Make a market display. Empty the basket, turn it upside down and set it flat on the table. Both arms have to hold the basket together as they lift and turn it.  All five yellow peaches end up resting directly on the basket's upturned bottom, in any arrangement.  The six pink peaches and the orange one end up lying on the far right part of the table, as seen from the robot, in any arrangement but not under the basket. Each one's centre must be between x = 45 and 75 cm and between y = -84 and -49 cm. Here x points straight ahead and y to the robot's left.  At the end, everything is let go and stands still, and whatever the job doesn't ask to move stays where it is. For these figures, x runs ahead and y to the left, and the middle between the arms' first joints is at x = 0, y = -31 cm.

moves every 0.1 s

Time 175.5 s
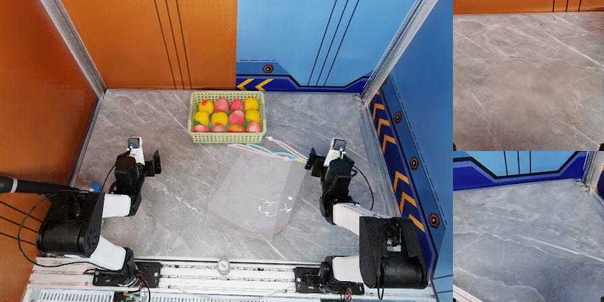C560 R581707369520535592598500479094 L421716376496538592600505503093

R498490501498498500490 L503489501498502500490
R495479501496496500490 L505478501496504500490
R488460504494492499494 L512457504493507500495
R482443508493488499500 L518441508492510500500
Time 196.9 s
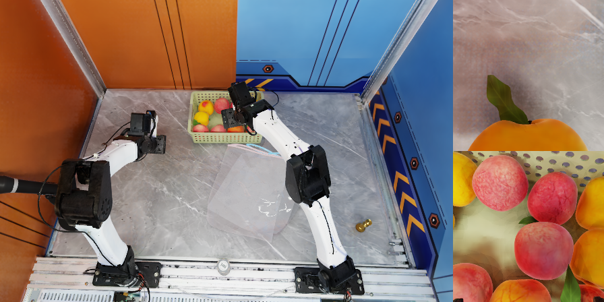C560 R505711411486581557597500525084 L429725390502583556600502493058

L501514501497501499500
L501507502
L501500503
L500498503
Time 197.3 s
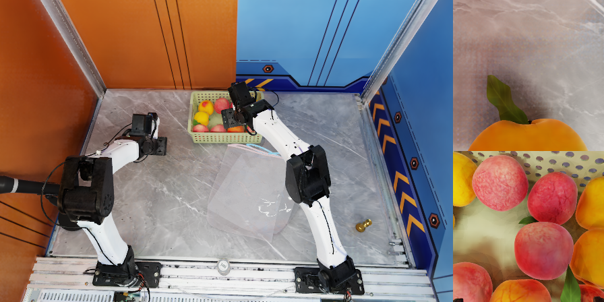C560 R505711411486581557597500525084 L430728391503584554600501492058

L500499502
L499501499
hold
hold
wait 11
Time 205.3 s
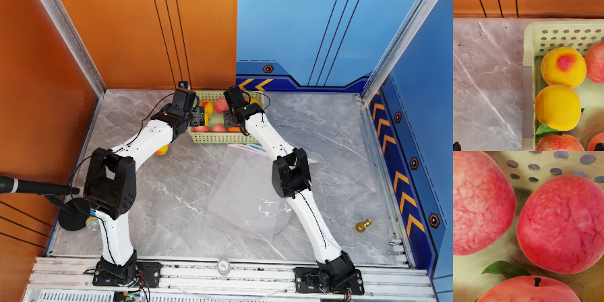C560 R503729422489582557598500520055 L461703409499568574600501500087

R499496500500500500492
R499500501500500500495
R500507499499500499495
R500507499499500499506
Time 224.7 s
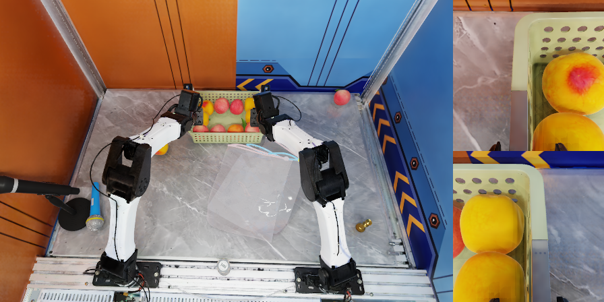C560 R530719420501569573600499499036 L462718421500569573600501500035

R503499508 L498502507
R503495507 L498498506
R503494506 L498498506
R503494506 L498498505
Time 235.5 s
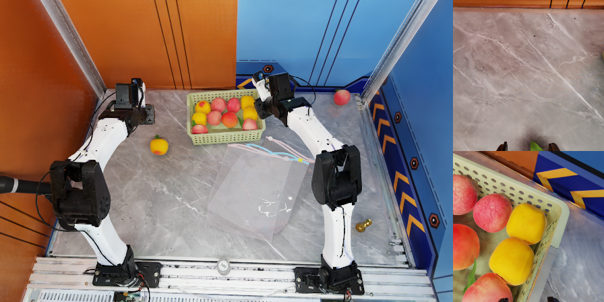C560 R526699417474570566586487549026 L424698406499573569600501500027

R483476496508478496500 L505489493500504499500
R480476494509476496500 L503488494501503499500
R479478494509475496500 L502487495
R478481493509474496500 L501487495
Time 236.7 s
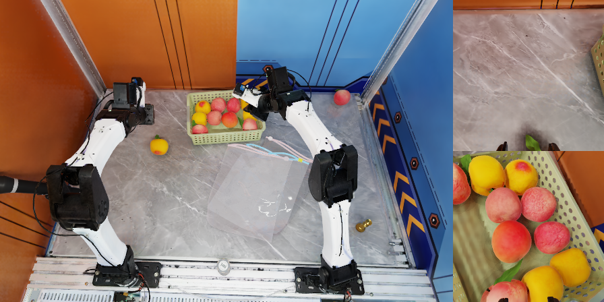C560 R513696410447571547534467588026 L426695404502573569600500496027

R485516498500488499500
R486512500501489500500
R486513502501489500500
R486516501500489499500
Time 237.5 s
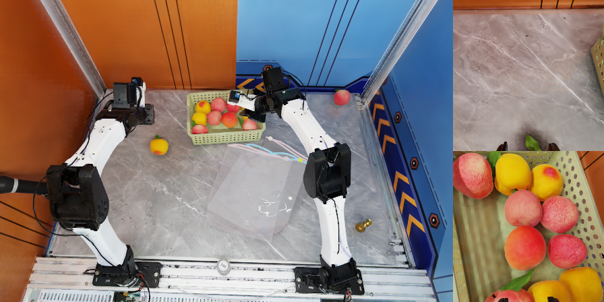C560 R509699408444573539517464592026 L426695404502573569600500496027

R492510503499497502500
R492511502498498502500
R492511503498498502500
R493510502
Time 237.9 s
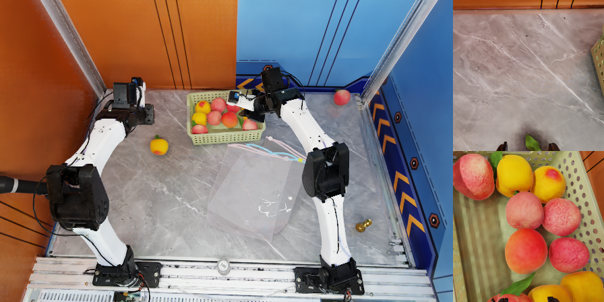C560 R508701409442572538516464592026 L426695404502573569600500496027

R495506501
R497500500
R499497501
R500497501
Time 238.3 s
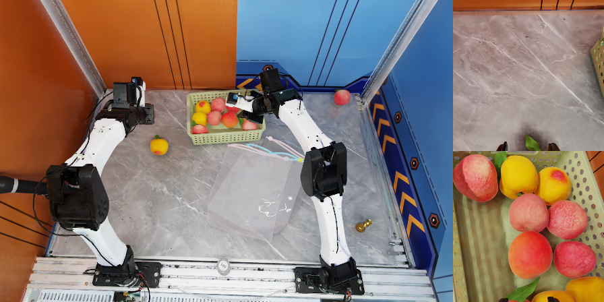C560 R507702409441572536515465593026 L426695404502572569600500496027

R501498501
R501498501
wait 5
R501499501501501500540
R501499501501501500540
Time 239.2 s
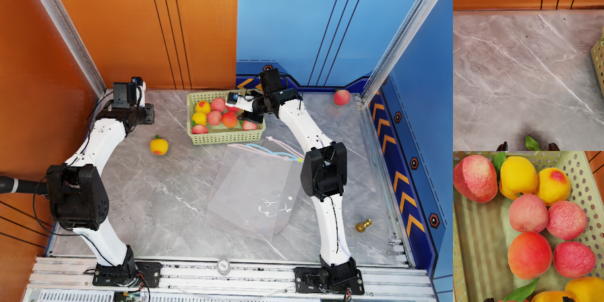C560 R507702409441572537515465593055 L426695404502572569600500496027

R501499501501501500530
R501500500500501500509
R495509503500501500505
R489518507
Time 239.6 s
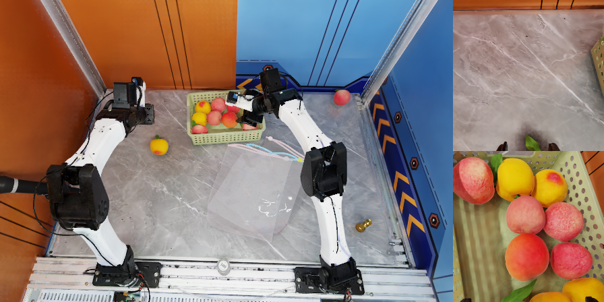C560 R507701409441571538516464592074 L426695404502573569600500496027

R482529512
R477540516
R475545518499502499500
R477541518
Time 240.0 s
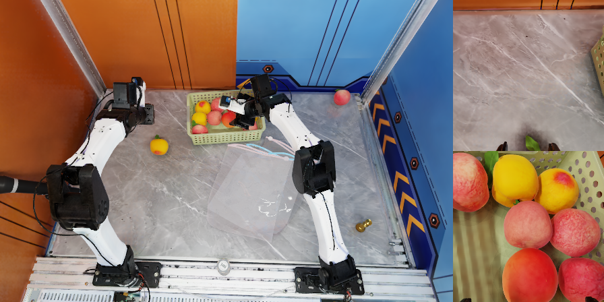C560 R501711413440571537516465593074 L426695404502572569600500496027

R484526514
R488520514
R492520512
R493521510
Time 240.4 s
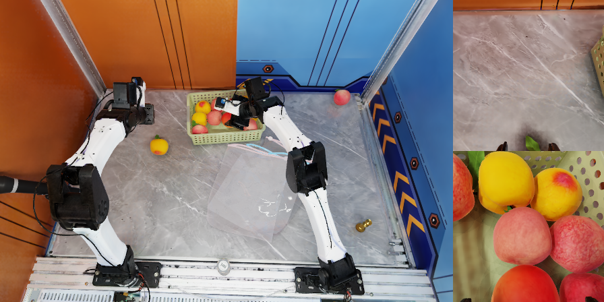C560 R496717417440570539517464592074 L426695405502572569600500496027

R495524508
R497524505
R498521505
R498515505
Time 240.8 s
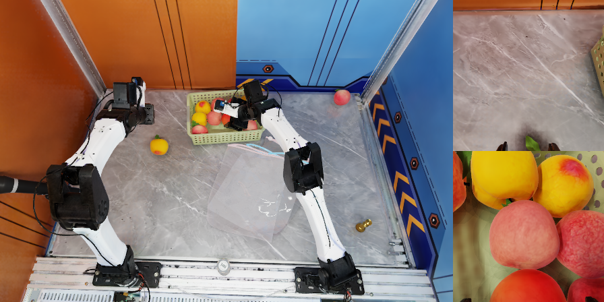C560 R496723419441571538517466592074 L426695405502572569600500496027

R498513505
R498513505
R499515505
R500517506
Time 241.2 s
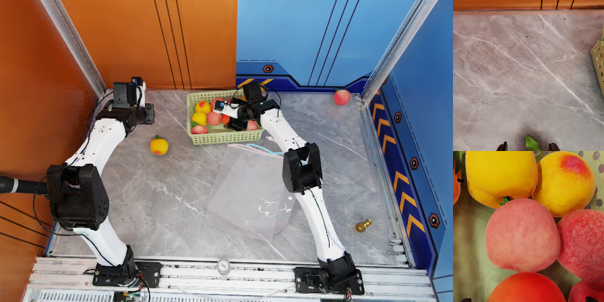C560 R495724420441571538517465592074 L426695405502572569600500496027

R500517506
R500514505
R500510504
R501508502
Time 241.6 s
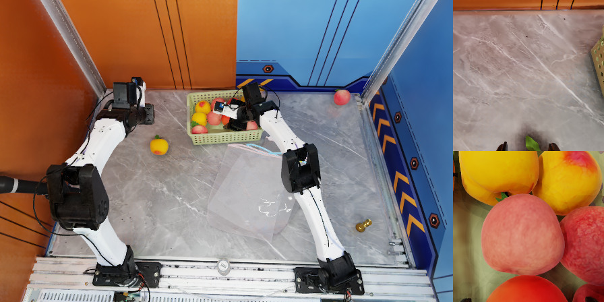C560 R495727420441571538517465592074 L426695405502572569600500496027

R501507502
R501508502
R501508501
R501508501
R501507501
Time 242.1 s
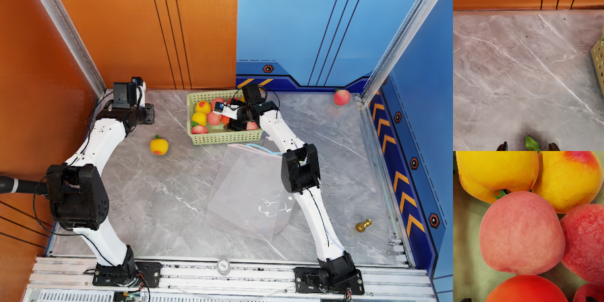C560 R495728421441571538518465592074 L426695405502572569600500496027

R501504501
R500502501
hold
R500497501
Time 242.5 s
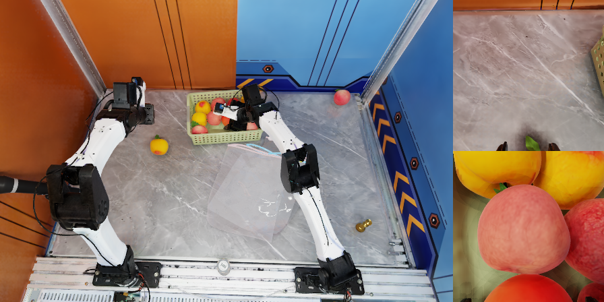C560 R496729421442572538518465592074 L426695405502572569600500496027

R500498500
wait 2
R500499500500500500495
R500499500500500500495
R500499500500500500492
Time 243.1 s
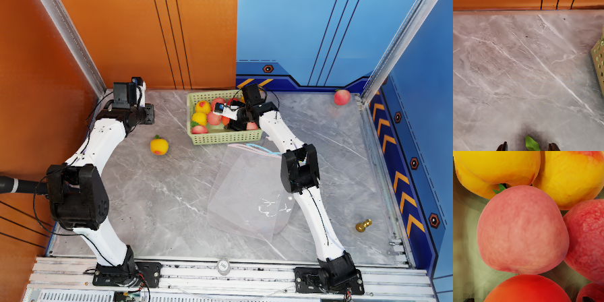C560 R496729421442572538518465592069 L426695405502572569600500496027

R500499500500500500492
R500499500500500500492
R500499500500500500492
R500499500500500500492
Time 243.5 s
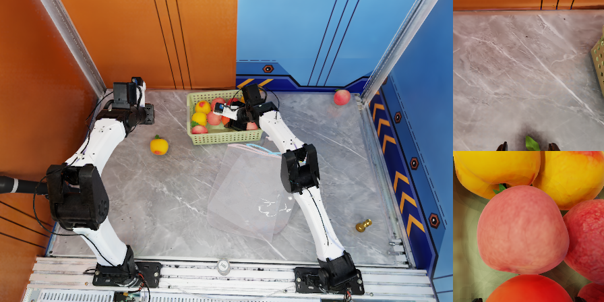C560 R496729421442572538518465592058 L426695405502572569600500496027

R500499500500500500492
R500499500500500500492
R500499499500500500492
R500500499500500500492
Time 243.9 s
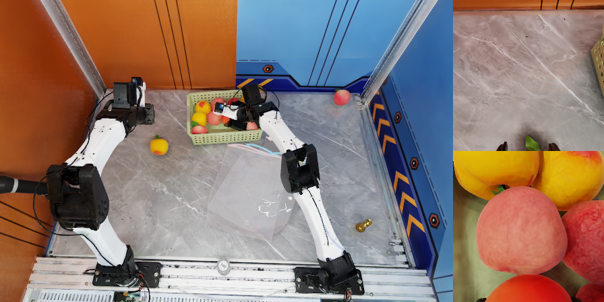C560 R495728421442572539518465592053 L426695405502572569600500496027

R500500499500500500495
R500500499500500500506
hold
hold
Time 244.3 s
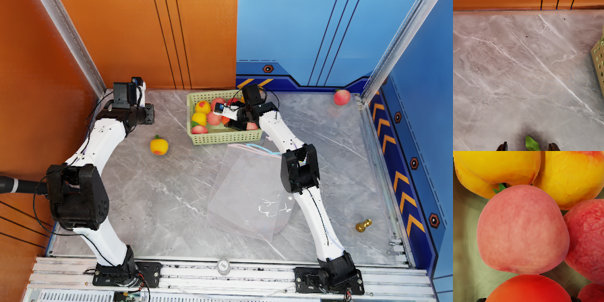C560 R496729421442572538518465592053 L426695405502572569600500496027

hold
R500498499
R500498499
R500498500
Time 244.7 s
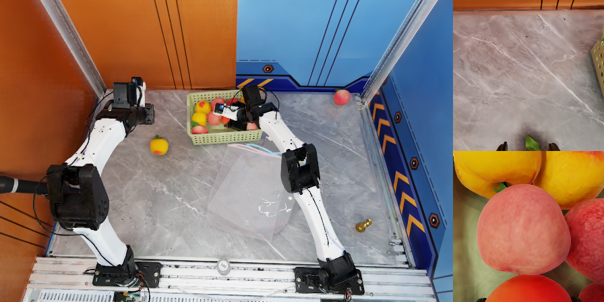C560 R496729421442572539518465592053 L426695405502572569600500496027

R500497500
R500497500
R500497500
R500497500
R500498500
R500498500
hold
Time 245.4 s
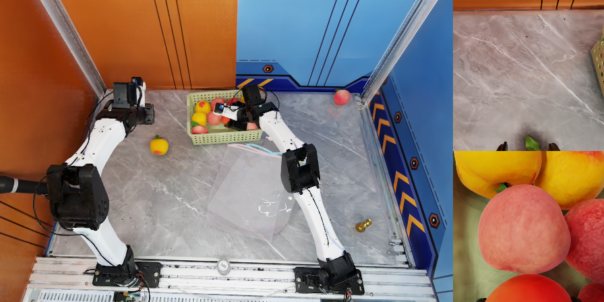C560 R496729421442572538517465592054 L426695405502572569600500496027

hold
hold
hold
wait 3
R503491502
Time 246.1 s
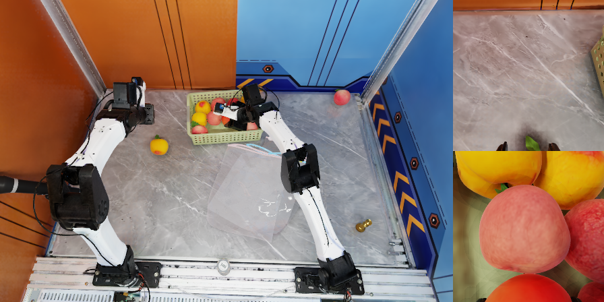C560 R496728421442572538517465592054 L426695405502572569600500496027

R506482504
R510474505
R512475503501500501500
R516487499499500500500
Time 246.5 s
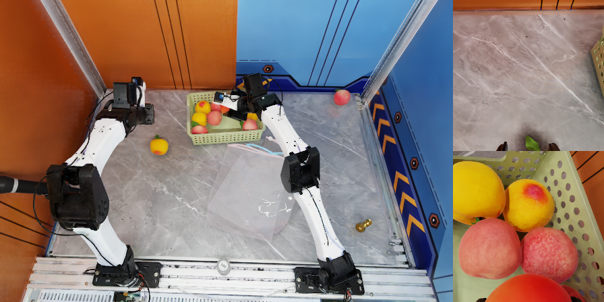C560 R496715423440568543518459589054 L426695405502572569600500496027

R519495496496500500500
R513466498501502503500
R507438500506504506500
R504422499506510508500
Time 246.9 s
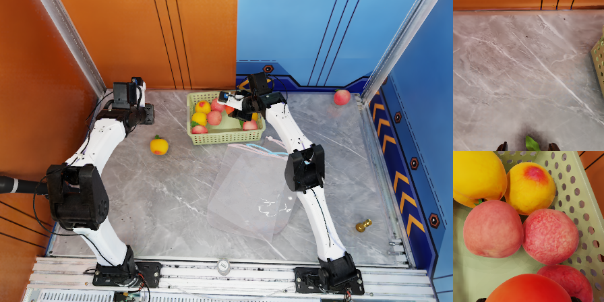C560 R500711423442568544520460589054 L426695405502572569600500496027

R503417500504517509500
R512432502500522509500
R522451503497525509500
R534473503495525508500
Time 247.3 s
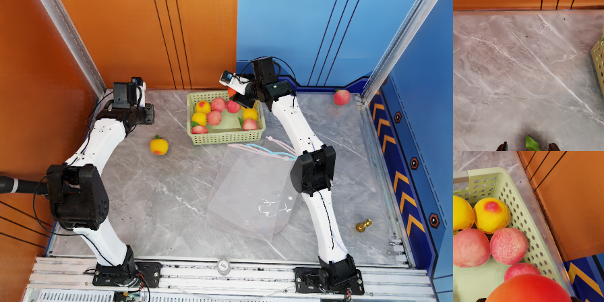C560 R503691423446563556539460583054 L426695405502572569600500496027

R543486505495524508500
R542489509498521507500
R548489515500520507500
R549490515502520507500
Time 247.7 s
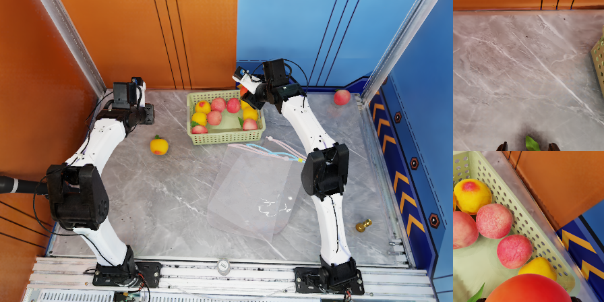C560 R515691423455565562556467576054 L426695405502572569600500496027

R547491511502519507500
R547489510502519507500
R547486511503519508500
R546486510503518508500
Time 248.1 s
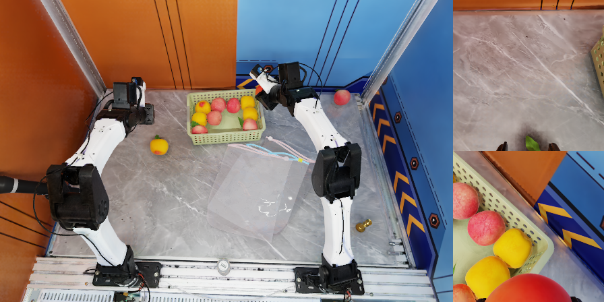C560 R529692425464564568570471565054 L426695405502572569600500496027

R548489509502518507500
R548491509502519507500
R546492508502518507500
R547493507502518507500
